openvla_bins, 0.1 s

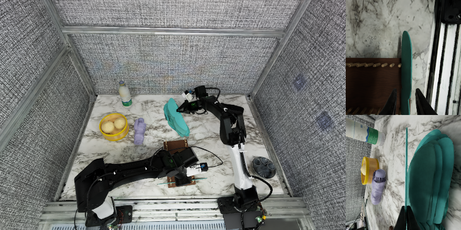R 35 -29 1061, -84 22 49, 54 27 80, 2. L 69 291 784, 39 51 77, 13 79 -60, 25. Camera 896, 3 -61 -79

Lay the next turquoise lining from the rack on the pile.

128 128 128 128 128 128 0 128 128 128 128 128 128 70
